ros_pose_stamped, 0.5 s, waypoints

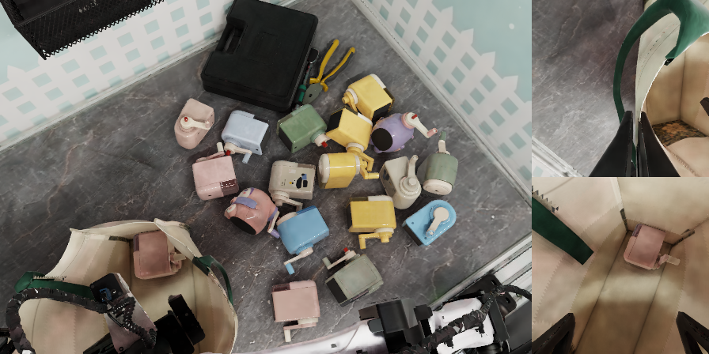R 270 139 166, 59 3 -81, -1 -100 -4, 94. L 340 292 197, 16 -47 -87, -49 -80 34, 3. Camera 160 1 820, 29 -18 -94, -53 -85 0
right_pose: {position: {x: 0.2705, y: 0.1394, z: 0.1657}, orientation: {x: -0.951, y: 0.009, z: -0.307, w: 0.017}}
right_gripper: {position: 0.0939}
left_pose: {position: {x: 0.3398, y: 0.2923, z: 0.1973}, orientation: {x: 0.940, y: -0.227, z: 0.138, w: 0.214}}
left_gripper: {position: 0.0033}

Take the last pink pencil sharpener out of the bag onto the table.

right_pose: {position: {x: 0.3224, y: 0.1169, z: 0.0760}, orientation: {x: -0.926, y: 0.196, z: -0.321, w: -0.035}}
right_gripper: {position: 0.0947}
left_pose: {position: {x: 0.3399, y: 0.2922, z: 0.1975}, orientation: {x: 0.940, y: -0.227, z: 0.138, w: 0.214}}
left_gripper: {position: 0.0000}
